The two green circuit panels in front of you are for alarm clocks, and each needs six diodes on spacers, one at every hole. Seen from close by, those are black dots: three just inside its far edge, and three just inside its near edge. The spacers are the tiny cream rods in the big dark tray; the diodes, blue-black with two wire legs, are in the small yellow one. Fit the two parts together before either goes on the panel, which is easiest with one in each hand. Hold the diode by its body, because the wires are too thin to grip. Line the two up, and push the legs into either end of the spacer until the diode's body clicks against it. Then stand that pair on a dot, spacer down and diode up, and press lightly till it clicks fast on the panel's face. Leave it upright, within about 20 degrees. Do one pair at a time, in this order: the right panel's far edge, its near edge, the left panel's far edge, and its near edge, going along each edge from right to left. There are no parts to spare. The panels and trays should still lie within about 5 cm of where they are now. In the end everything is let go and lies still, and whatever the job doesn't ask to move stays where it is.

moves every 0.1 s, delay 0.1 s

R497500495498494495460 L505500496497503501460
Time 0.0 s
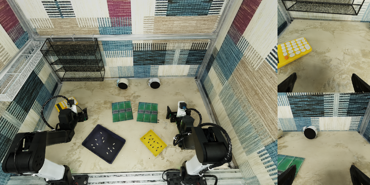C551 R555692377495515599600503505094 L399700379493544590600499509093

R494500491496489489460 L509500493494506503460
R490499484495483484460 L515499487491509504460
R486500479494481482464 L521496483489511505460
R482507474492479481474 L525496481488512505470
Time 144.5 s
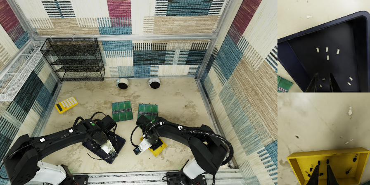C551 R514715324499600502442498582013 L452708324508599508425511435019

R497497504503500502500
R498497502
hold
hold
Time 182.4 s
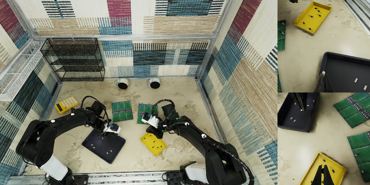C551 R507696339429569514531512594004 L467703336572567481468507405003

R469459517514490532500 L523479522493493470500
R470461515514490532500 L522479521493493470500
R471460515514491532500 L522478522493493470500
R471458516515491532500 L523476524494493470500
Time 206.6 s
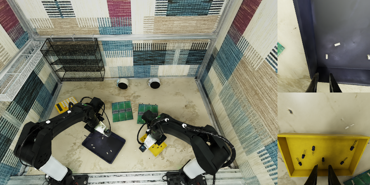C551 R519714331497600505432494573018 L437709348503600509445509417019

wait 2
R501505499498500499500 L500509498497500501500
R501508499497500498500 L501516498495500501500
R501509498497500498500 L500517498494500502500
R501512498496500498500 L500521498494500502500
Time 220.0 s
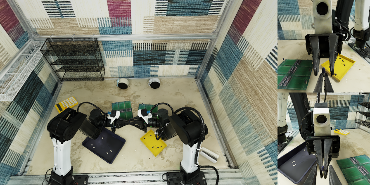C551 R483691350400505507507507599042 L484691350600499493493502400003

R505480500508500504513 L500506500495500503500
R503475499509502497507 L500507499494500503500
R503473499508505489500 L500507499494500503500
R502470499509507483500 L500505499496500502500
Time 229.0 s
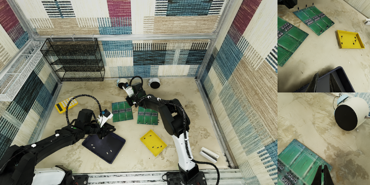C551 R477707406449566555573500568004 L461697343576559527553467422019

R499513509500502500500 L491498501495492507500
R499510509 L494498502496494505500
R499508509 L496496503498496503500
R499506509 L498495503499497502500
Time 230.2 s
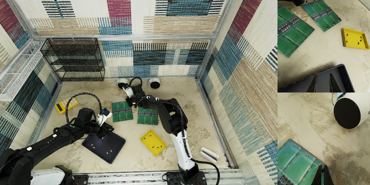C551 R477711408449566556574500567004 L459697343570565529561468428019

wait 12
R500506499499500499500
R501511498498500498500
R501512498
R500515498497500498500
R500515498497500498500
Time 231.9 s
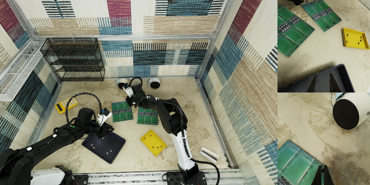C551 R477711408450566556574500567004 L459697343570565529561468428019

R500515498
R500513499
R500512499498500499500
R500511498
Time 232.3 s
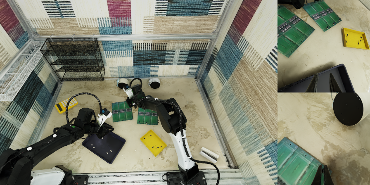C551 R477714408451567555575500567004 L459697343570565529561468428019

R500509499
R500508498
R500508498
R500508498
R500508498
R500508498
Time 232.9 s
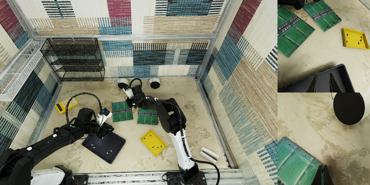C551 R477715408451567555575500567004 L459697343570565529561468428019

R500506498
R501503499
R501503499
R501503499
R500503498
R501503498
R501503499
R501503499
R500503499
R500503499
R501503499
R501503499
R501503499
R500503499
R500502499
R501502499
R501502499
R501502498
R500502498
R501502498
R500500499500500500515 L498501499498498502500
R500499500500500500515 L496502499496496504500
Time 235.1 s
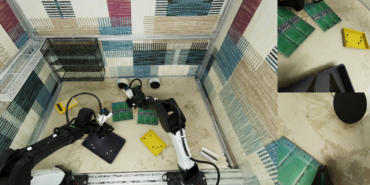C551 R477717408451568555575500566008 L459697343570565530561468428019

R499494501501500501510 L494504498494494507500
R497481505504500503500 L490508497493492509500
R497471506506500504500 L488511495492491510500
R496460507508500505500 L485513494491491510500
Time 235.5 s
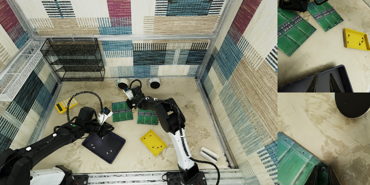C551 R478719407452570553575501566018 L458697344565570530566468432019

R495451507509500506500 L485512494491490510500
R495443508511500507500 L485511495491490510500
R502444498506506506495 L486511494491490511500
R508445489501513506495 L485511494491490511500
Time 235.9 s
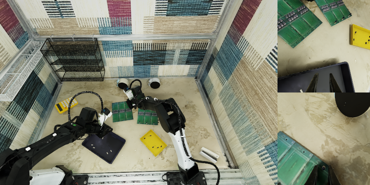C551 R478718406453571553575501566017 L456698343559575530572469438019

R516449479498517506495 L485512494491491511500
R519455473497519506500 L485512493491491510500
R517461474498517506500 L486511493492492509500
R519465474497517505500 L486510493493493509500
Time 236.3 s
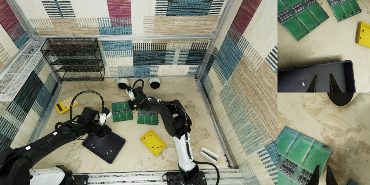C551 R484713398460576552584507554012 L454700342551581529578471445019

R520465474497518505500 L487510494493493509500
R519466476498517505500 L487509494493493509500
R519465475498517505500 L487509494493493509500
R520467474498517506500 L486509493493493509500
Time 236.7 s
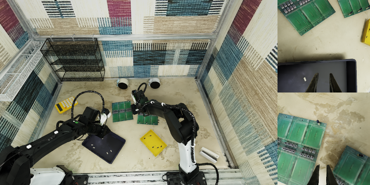C551 R492712385470582548592511537012 L452701341544585528583473451019

R519470475498516505500 L487509493493493508500
R520473473497517505500 L487510493493493509500
R520474472496518505500 L487509493493493509500
R519477473497516504500 L487509493493493509500
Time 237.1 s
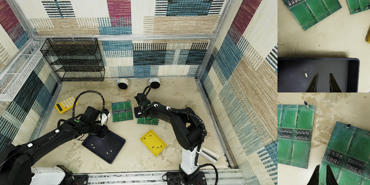C551 R498711376477587544596514523012 L451702341539588526586474456019

R520478472497517504500 L486508493493493509500
R521480471496517504500 L485509493493493509500
R520482473497516504500 L486508493493493509500
R521483472496517504500 L486509492493493509500
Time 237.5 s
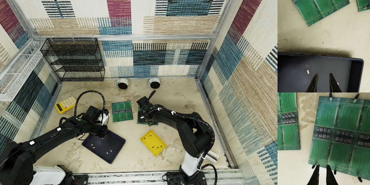C551 R506711363485592536599515504012 L449704340533592523590477463019

R521485471496517504500 L485509492493493510500
R520486472496516503500 L485508492493494509500
R520488471496516503500 L485508492493493510500
R521490470495517503500 L485508491493493510500
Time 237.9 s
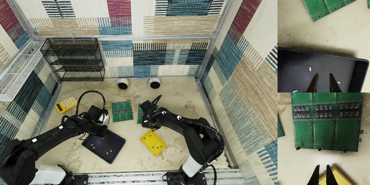C551 R513712353490596528598514487012 L447705340527594521593480468019

R520491471496516503500 L485508491493493510500
R520492470495516503500 L484508491492493510500
R520493469495517504500 L483508491492493510500
R518494471495516504500 L484507491493494510500
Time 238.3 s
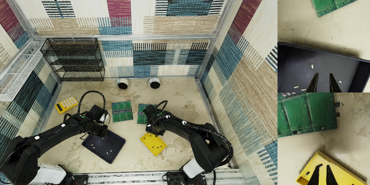C551 R520713342496598519595510470012 L446706340521596517595484474019

R517495472495515504500 L484507490493494510500
R514495476496514505500 L485507490494494509500
R513495479497512505500 L485506491494495509500
R510494483498511505500 L485506491494495509500
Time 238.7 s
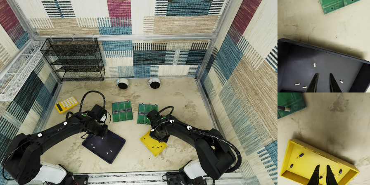C551 R526715332498599510590506457012 L445707339517597515597487479019

R507493487499509504500 L486505492495496508500
R505494491500507504500 L487505491495496508500
R505494493501506504500 L487504491495497507500
R504494494501506504500 L488504491495497507500
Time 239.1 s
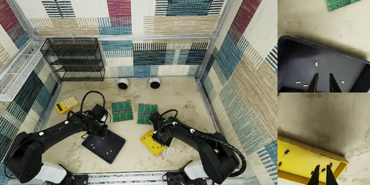C551 R529715327499600505586504450012 L444707339514598513598489481019

R503493495502505504500 L488504492495497507500
R502493496502505504500 L487504492496497507500
R503493495502505504500 L489504492496498506500
R502493498502504504500 L492503494497498505500
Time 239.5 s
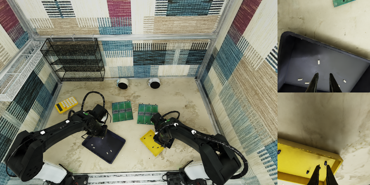C551 R530716325498600502584503446012 L442708338509599511598492484019

R500493500503503504500 L495502496498499503500
R499493502504502504500 L497501498
R498493503504501504500
R498493503504501503500
